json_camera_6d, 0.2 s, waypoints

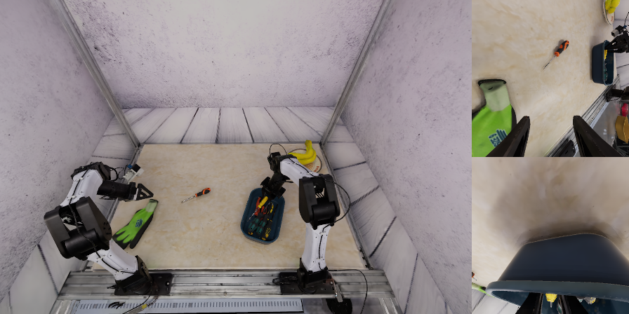R 145 195 940, -28 72 64, 76 57 -31, 17. L -376 162 834, 64 31 70, 77 -20 -61, 51. Camera 889, -1 -66 -75
{"right": {"position": [0.145, 0.195, 0.940], "rotation": [0.583, -0.399, 0.707, 0.762, 0.569, -0.307], "gripper": 0.017}, "left": {"position": [-0.376, 0.162, 0.834], "rotation": [0.050, -0.928, 0.370, 0.766, -0.202, -0.611], "gripper": 0.051}}

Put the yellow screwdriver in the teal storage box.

{"right": {"position": [0.142, 0.203, 0.939], "rotation": [0.567, -0.376, 0.733, 0.763, 0.576, -0.294], "gripper": 0.000}, "left": {"position": [-0.376, 0.162, 0.834], "rotation": [0.052, -0.928, 0.370, 0.765, -0.201, -0.611], "gripper": 0.051}}
